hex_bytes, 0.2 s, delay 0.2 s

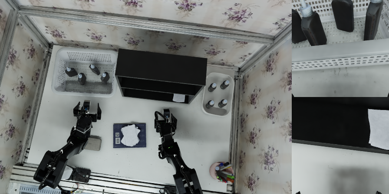R 116 1422 223, -1 56 83, 100 -1 2, 74. L -297 1403 282, 0 41 91, 99 13 -5, 94. Camera 1481, 1 97 23, 100 -1 0

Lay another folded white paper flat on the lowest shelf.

7A96F073D85D8147D43A2800800800800800800016
